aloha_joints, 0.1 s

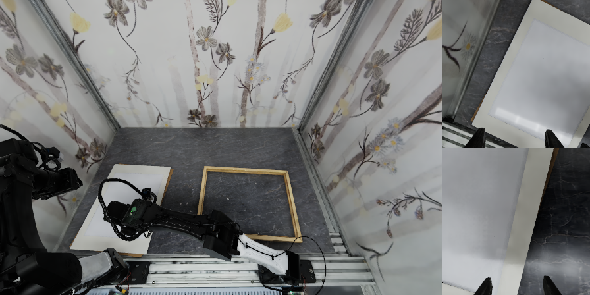R joints 76 147 142 -70 14 65, 169 221 63, 29 17 -94, 17 -98 -12, 41. L joints 35 74 84 -79 6 12, 227 449 248, 35 14 -93, 37 -93 0, 50. Camera -60 -60 803, 64 -1 -77, -1 -100 1
[0.615, 1.290, 1.466, -1.374, 0.107, 0.203, 0.53, 1.324, 2.570, 2.475, -1.220, 0.251, 1.141, 0.44]

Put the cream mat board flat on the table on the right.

[0.615, 1.290, 1.466, -1.374, 0.107, 0.203, 0.54, 1.343, 2.627, 2.517, -1.212, 0.303, 1.296, 0.43]
